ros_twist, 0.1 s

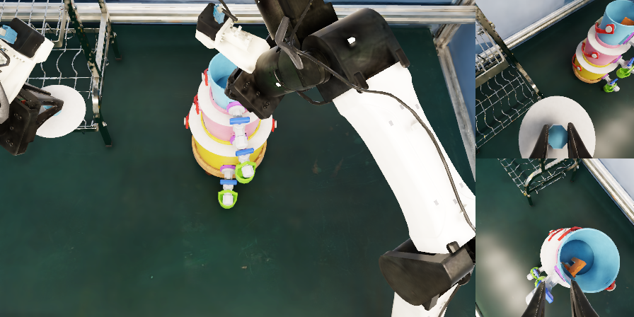R 375 -34 317, 36 45 -82, 83 -56 6, 26. L 339 227 331, 59 -43 -68, -62 -79 -4, 19. Camera -4 4 866, 43 -6 -90, -3 -100 5

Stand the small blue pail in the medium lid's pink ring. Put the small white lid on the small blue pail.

right_twist: {linear: {x: -0.001, y: -0.001, z: -0.004}, angular: {x: 0.00, y: 0.00, z: 0.00}}
right_gripper: {position: 0.028}
left_twist: {linear: {x: 0.000, y: 0.000, z: 0.000}, angular: {x: 0.00, y: 0.00, z: 0.00}}
left_gripper: {position: 0.007}
